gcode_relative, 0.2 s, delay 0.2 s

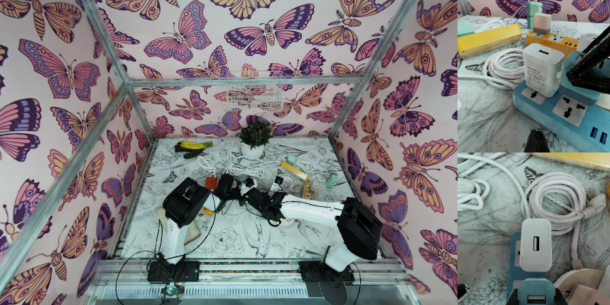R 280 -122 89, 66 -30 -69, -41 -91 0, 27. L 316 -51 60, 17 -94 -29, -98 -18 0, 0. Camera -122 71 898, 64 1 -77, 0 -100 -1

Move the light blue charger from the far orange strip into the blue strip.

T1 G91 G1 X0.6 Y0.2 Z-3.5 A0.0 B0.0 C0.0 S0.0
